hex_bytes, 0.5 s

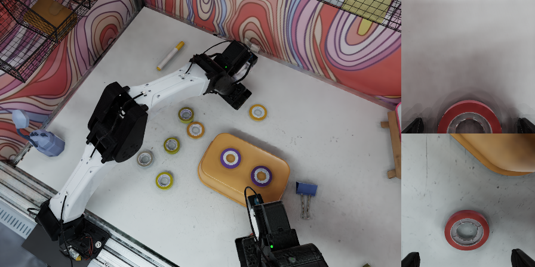R 136 690 -15, -2 99 11, 98 -1 22, 81. L 95 728 433, 34 88 32, 68 0 -74, 81. Camera 742, -1 93 37, 100 1 0

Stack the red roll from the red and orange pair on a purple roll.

8008008008008008001C57EB8028108057F0803B9B
